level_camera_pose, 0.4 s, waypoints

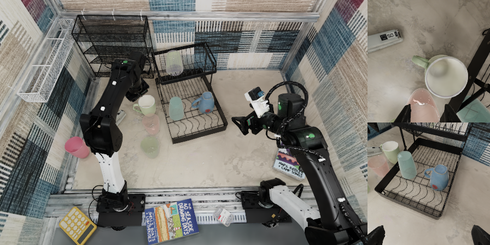R 211 626 412, -53 53 66, 78 0 62, 93. L -225 728 576, -15 95 26, 73 -7 68, 37. Camera 920, -1 86 51, 100 2 0
R553656353447553566578500562093 L444682394485595526573493568037

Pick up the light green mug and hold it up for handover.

R553657353447553566578500562093 L444691395485598515570500571036
